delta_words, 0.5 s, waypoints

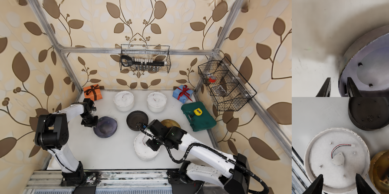R 45 711 282, -36 89 27, 60 -1 80, 54. L -372 822 436, 0 100 3, 100 0 5, 27. Camera 863, 2 75 66, 100 -2 0

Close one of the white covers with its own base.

R right 0 open 1 L down 10 tipnear 1 cw 1 close 1
